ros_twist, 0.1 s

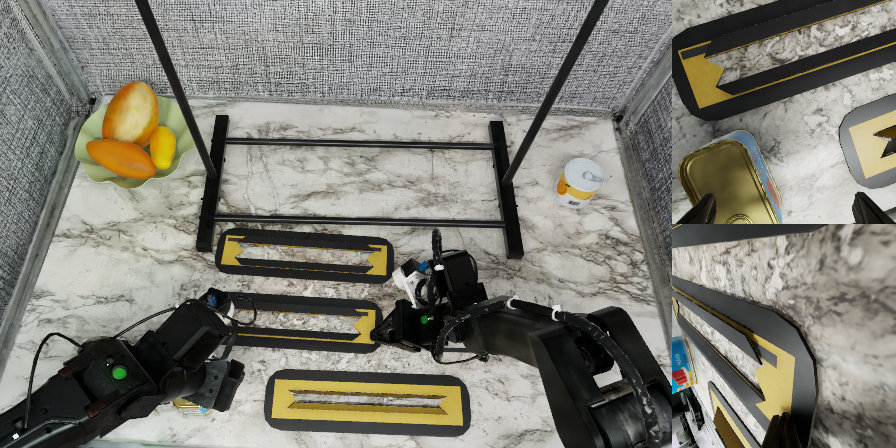R 251 -100 14, 7 73 -68, -1 -68 -74, 0. L 174 152 91, 33 -19 -92, -37 -93 6, 79. Camera -42 -30 893, 50 0 -87, 1 -100 0

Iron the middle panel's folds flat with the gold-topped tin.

right_twist: {linear: {x: 0.000, y: 0.000, z: 0.000}, angular: {x: 0.00, y: 0.00, z: 0.00}}
right_gripper: {position: 0.000}
left_twist: {linear: {x: -0.024, y: 0.044, z: -0.012}, angular: {x: 0.08, y: 0.07, z: 0.36}}
left_gripper: {position: 0.080}
